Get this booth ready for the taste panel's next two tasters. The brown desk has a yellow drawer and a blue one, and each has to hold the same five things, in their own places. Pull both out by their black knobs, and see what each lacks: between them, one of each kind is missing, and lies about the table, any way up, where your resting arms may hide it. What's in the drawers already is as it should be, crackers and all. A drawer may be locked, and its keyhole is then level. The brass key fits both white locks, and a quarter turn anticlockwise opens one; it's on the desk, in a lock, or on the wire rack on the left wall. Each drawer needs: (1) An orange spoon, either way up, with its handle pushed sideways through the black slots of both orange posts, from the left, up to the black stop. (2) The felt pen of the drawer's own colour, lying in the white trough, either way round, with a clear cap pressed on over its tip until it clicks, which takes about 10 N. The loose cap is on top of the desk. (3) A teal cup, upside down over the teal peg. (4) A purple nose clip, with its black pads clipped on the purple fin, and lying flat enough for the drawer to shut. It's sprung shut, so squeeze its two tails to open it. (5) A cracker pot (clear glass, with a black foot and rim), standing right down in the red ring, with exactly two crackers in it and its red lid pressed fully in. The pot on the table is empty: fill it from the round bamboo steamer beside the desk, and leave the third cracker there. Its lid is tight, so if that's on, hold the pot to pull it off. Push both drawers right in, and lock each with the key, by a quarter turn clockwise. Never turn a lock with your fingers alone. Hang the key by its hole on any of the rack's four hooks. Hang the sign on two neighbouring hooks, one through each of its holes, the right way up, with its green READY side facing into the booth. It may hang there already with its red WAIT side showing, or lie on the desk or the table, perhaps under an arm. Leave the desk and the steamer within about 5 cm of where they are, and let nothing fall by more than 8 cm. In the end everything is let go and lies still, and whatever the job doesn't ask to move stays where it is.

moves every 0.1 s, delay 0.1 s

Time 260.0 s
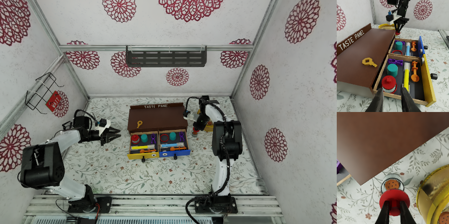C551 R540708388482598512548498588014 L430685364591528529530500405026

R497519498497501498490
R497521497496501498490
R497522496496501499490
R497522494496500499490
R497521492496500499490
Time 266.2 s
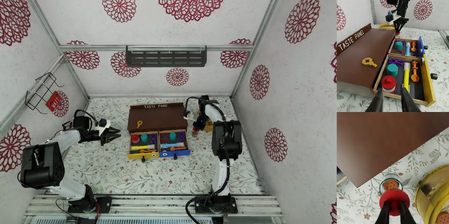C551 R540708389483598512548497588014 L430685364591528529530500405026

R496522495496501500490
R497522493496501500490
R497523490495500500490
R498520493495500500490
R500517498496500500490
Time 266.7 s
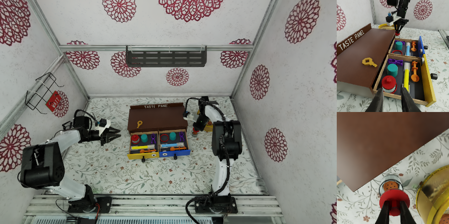C551 R540710389483598512548497588014 L430685364591528529530500405026

R498517499496500500490
R495517500497500500490
R492517499497500500490
R493517497497500500490
R495519496496500500490
R497520496496500500490
R497523495496500500490
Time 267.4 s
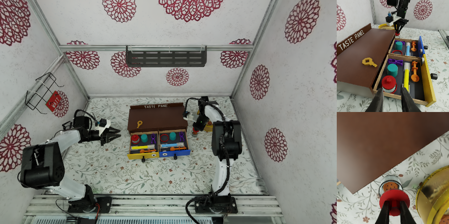C551 R540710389483598513548497588014 L430685364591528529530500405026

R497526495496500500490
R497527494495500500490
R498527493495500500490
R498529493495500500490
R498528492495500500490
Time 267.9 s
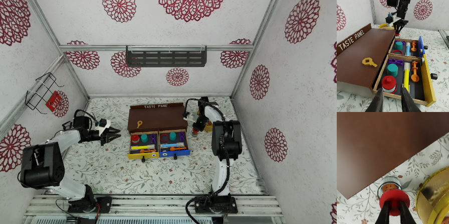C551 R540711389483598514548496588014 L430685364591528529530500405026

R498526492495500500490
R497523493495500500490
R497522494495500500490
R497522493495500500490
R498522493495500500490
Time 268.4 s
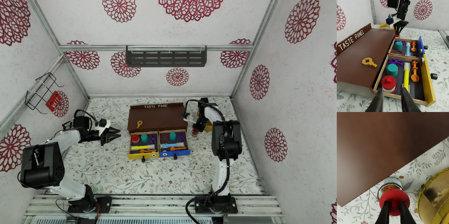C551 R540712389483598514548496588014 L430685364591528529530500405026

R498519493495501500490
R498517494495501500490
R497517494495500500490
R498517494495500500490
R498517494495500500490
R498517494495500500490
R498517494495500500490
R497517494495500500490
R498516494495500500490
R498517494495500500490
R498517494495500500490
R498507494495500500490
R499498494495500500490
R501489494496500500490
R503480494496500500490
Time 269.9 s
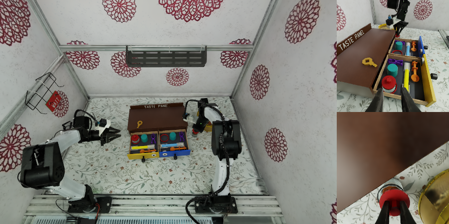C551 R540713389483598513548497587014 L430685364591528529530500405026

R503480495
R502482499
R501487500
R501489501
R501490503
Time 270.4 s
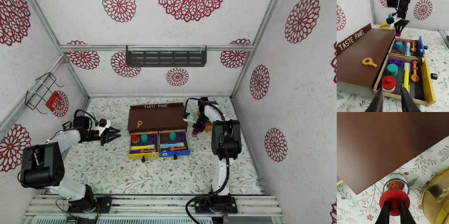C551 R540711387484598508548501588014 L430685364591528529530500405026

R501492503
R501495502
R500495501
R500495502
R499496502
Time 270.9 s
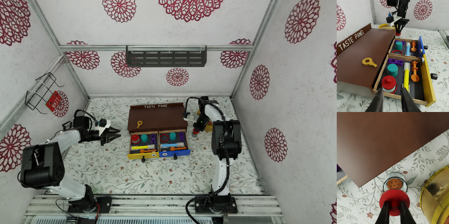C551 R541709387484598508548501588014 L430685364591528529530500405026

R499496502
R499496501
R499496501
R499497501
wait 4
R496503502
R494504503
R493504504
R495506503
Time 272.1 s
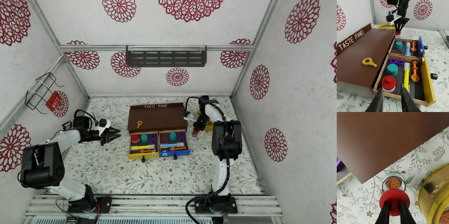C551 R541708388484598510548499588014 L430685364591528529530500405026

R495509502
R495511501
R495513501
R495513501
R495515500
R495515499
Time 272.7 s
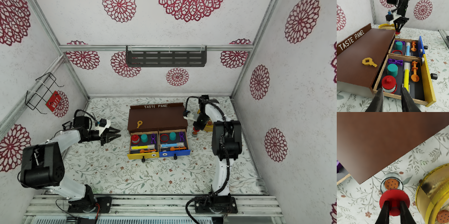C551 R540707388483598511548498588014 L430685364591528529530500405026

R496516499
R496518498
R496520497497501500490
R496520497497501500490
R496520495496500500490
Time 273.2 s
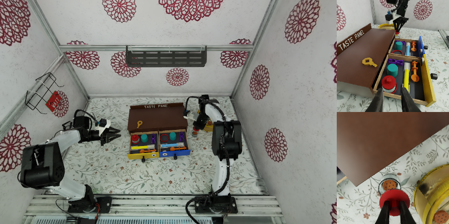C551 R540707390483598513548497588014 L430685364591528529530500405026

R496518495496500500490
R496518495496500500490
R496518495496500500490
R496518494495500500490
R496517494495500500490
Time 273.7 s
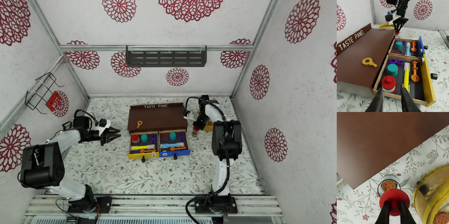C551 R540708390483598513548496587014 L430685364591528529530500405026

R497513496496500500490
R498508497
hold
hold
hold
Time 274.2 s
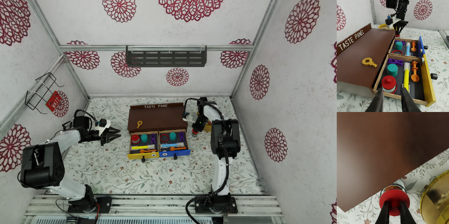C551 R539712388483598509548500588014 L430685364591528529530500405026

R499500499
R498500498
R499501499
hold
R500500501
R501501500
R501502500
R501502500
R500502501
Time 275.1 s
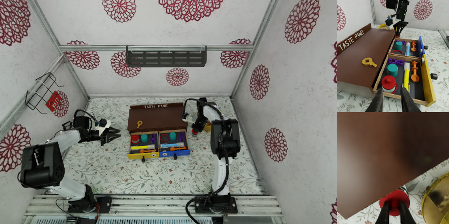C551 R539713388483598509548500588014 L430685364591528529530500405026

R500503501
R500504500
R501505500
R501504500
R500503501
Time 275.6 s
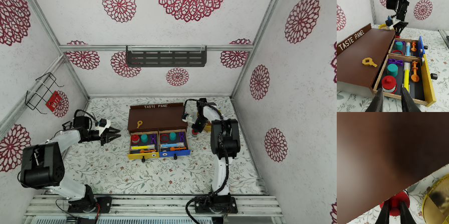C551 R539714388483598509548500588014 L430685364591528529530500405026

R501503500
R501503500
R501503500
R500502500
R500503500
R500502500
R500502500
R501502500
R500502500
R501502500
R500502500
R501502500
R501502500
R500505500
R500508499
R501510498
R502509496
R502510496
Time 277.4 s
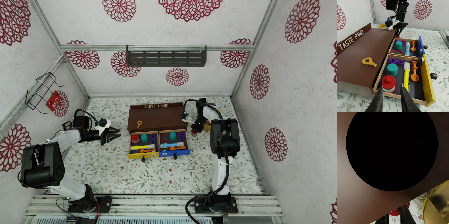C551 R539715389482598510548500588014 L430685364591528529530500405026

R502512495
R502515494
R502515494
R502515495
R502515495497500498490
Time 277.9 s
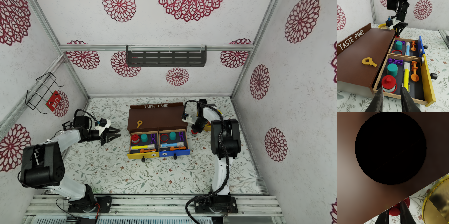C551 R539715388482598512548498588014 L430685364591528529530500405026

R502515495497500498490
R502515495497500498490
R502515495497500498490
R502515495497500498490
R502515495497500498490
R502515495497500498490
R502515495497500498490
R502515495497500498490
R502515495497500498490
R502515495497500498490
R502515495497500498490
R502515495497500498490
R502509496497500498490
R502504498497500498490
R501493498497500498490
R501482498497500498490
R501471498
R501460499
R501462501
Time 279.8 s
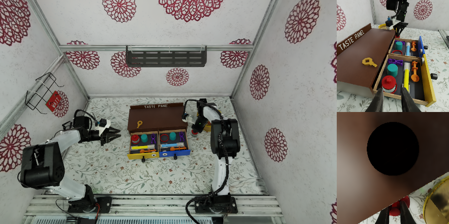C551 R539714388482598508548501587014 L430685364591528529530500405026

R501470501
R501478498
R501480499
R501480501503500499490
R501480503504500499490
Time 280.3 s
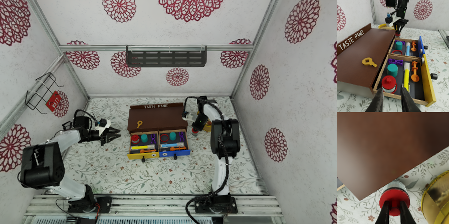C551 R539710388482598507548503587014 L430685364591528529530500405026

R501483503504500499490
R501485503504500499490
R501489503503500499490
R501495502
hold
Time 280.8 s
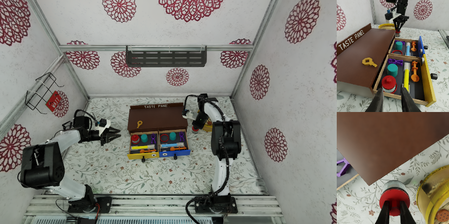C551 R539705388483598510548500588014 L430685364591528529530500405026

R500502500
R500502500
R500502500
R500502500
R500502499
R500502499
R500502499
R500502499
R500502499
R499486499501500501490
R498470498503500501490
R496447499506500501490
R495428500509500502490
R487420498511500503490
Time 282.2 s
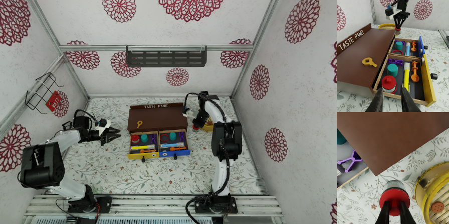C551 R539697388483598511548498587014 L430685364591528529530500405026

R480424492510499504490
R470447485507499504490
R463467483504498505490
R459480484503499505490
R471488492503500505490
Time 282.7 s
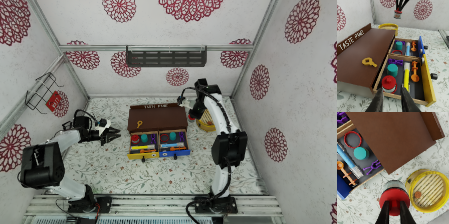C551 R528673386480595524546487588014 L430685364591528529530500405026

R471491494503501504490
R468493494503501504490
R460495493503501504490
R467496496503500504490
R469499497502501503490
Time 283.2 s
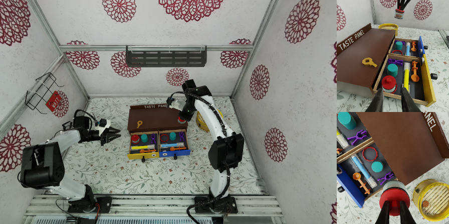C551 R514670380476594524543488589013 L430685364591528529530500405026

R468502498500502502490
R462505497499501501490
R467505500
R470515502497501500490
R473525502495502499490
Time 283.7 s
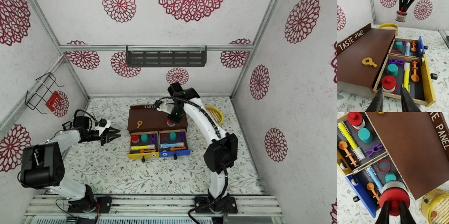C551 R500670375474594522541490591013 L430685364591528529530500405026

R473528503494502498490
R475536503494501498490
R480540505495502498490
R488534508498502499490
R493539508497502498490
